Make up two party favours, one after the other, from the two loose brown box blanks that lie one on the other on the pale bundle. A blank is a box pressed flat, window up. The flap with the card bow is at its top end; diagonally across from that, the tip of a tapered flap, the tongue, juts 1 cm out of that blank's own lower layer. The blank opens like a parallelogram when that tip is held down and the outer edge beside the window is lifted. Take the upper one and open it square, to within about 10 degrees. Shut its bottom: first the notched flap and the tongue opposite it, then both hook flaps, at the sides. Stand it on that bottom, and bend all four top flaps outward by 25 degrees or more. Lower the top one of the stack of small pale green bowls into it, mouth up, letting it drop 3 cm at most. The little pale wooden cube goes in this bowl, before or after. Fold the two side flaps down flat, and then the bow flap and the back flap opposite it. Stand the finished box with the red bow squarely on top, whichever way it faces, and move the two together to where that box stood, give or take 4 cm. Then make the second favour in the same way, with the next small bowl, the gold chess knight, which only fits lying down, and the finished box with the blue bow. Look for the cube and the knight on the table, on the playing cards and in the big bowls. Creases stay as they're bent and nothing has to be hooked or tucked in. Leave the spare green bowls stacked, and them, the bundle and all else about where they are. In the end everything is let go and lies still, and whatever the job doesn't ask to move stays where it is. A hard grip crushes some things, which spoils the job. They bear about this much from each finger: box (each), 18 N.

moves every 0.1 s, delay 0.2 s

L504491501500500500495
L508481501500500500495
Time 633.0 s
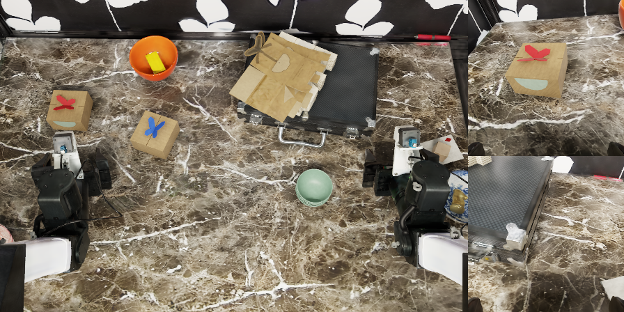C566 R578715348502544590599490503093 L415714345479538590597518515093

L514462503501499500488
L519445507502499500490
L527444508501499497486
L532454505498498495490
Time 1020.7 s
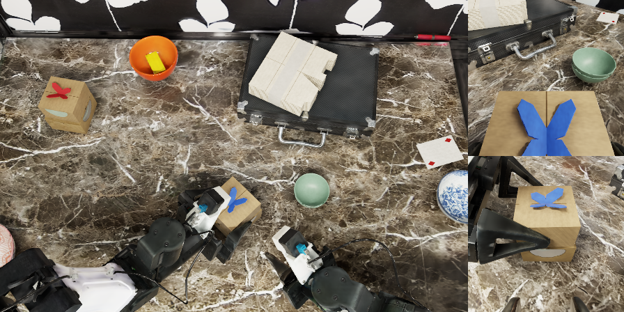C566 R515706296441546566574498567036 L495712316569534564567502426092

L501513501
L501508502
L502503502
L501502502
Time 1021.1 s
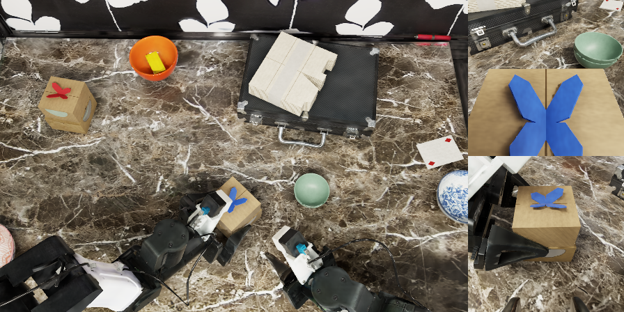C566 R515706296441546566574498567036 L495718316568537563567502426092

L501503501
L501505501
L501505501
L500502501
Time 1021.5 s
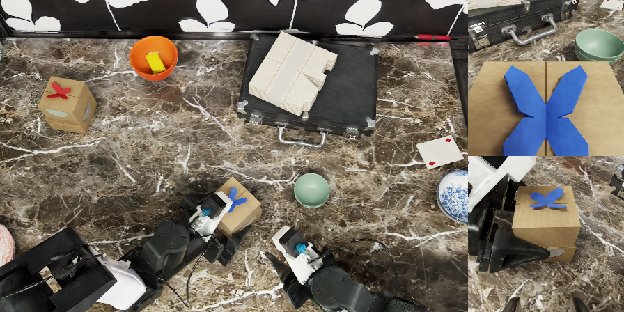C566 R515706296441546566574498567036 L496720316569536563567501426092

hold
L500497501
hold
hold
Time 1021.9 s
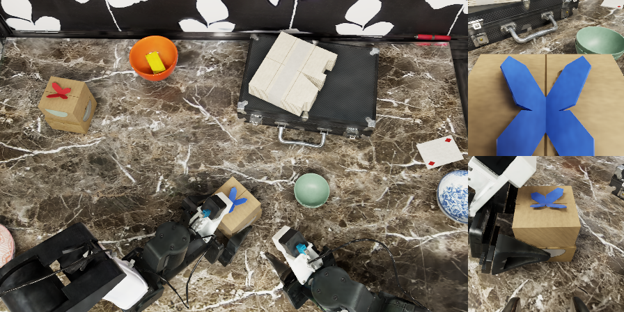C566 R515706296441546566574498567036 L496721316569535563567501426092

hold
hold
hold
hold
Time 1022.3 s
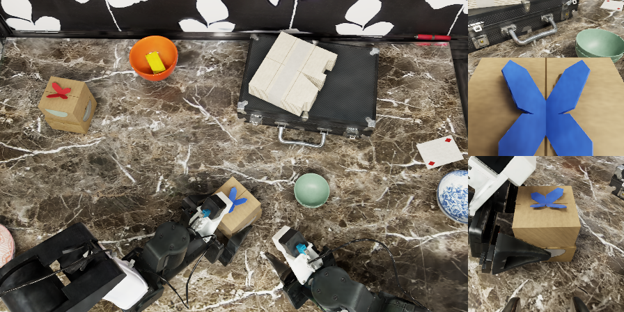C566 R515706296441546566574498567036 L496721316569535564567501426092

L500501499500500501495
L500501499500500500495
L500501500499500500495
L499501500499500500495
L500500500500500500495
L501501499500501500495
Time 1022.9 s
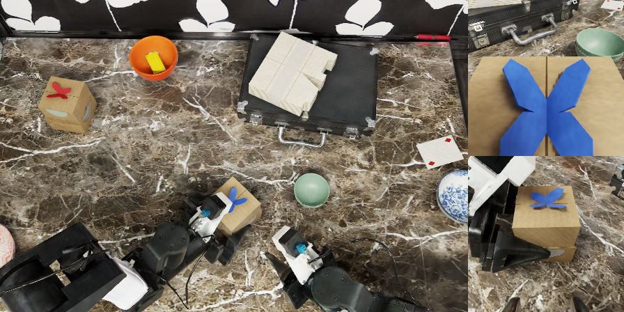C566 R515706296441546566574498567036 L496721316569535564568502426086

hold
hold
hold
hold
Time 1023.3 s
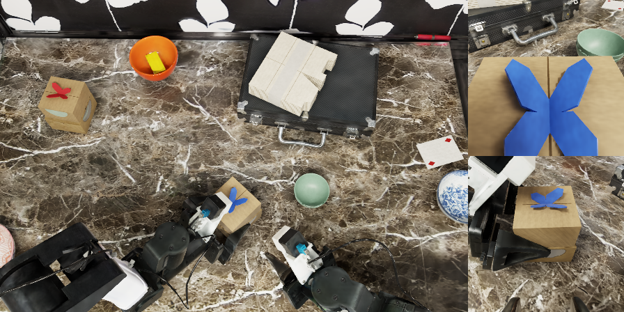C566 R515706296441546566574498567036 L496721317569535564568502426083

hold
hold
hold
hold
L501495499
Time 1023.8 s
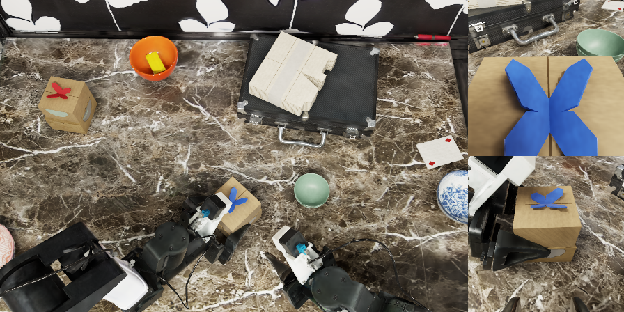C566 R515706296441546566574498567036 L496721317569534564568502426083

L501489499
L496490504499499501500
L490491510499497500500
L482491521501494500500
L474491530502491499500
L468491535502489500500
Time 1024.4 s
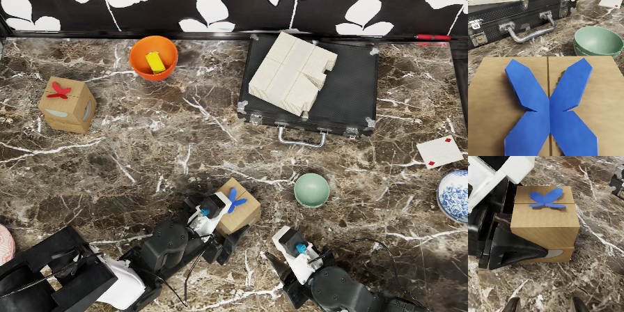C566 R515706296441546566574498567036 L495720316570537562566500425083

L467491537503488501500
L469491537503488501500
L470491537503489501500
L470491537503489501500
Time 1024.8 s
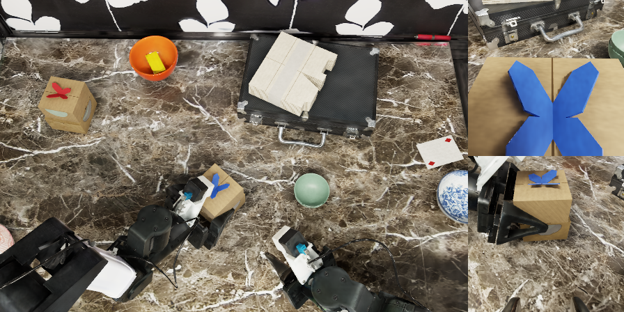C566 R515706296441546566574498567036 L486720325564537567572499431083

L471492536503490501500
L472492535503491501500
L472492535503491500500
L471492535503491500500
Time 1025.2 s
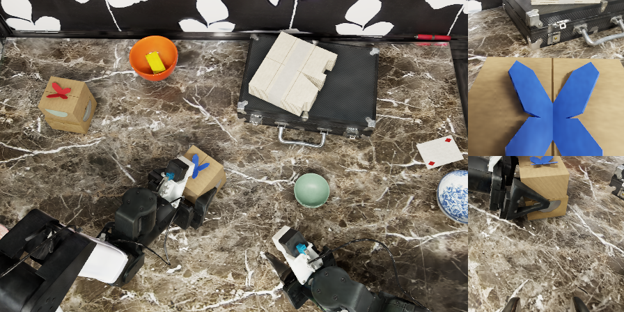C566 R515706296441546566574498567036 L477720335556537574580499440083

L471492535503491501500
L471492535503491501500
L471492536503491501500
L471492535503491501500
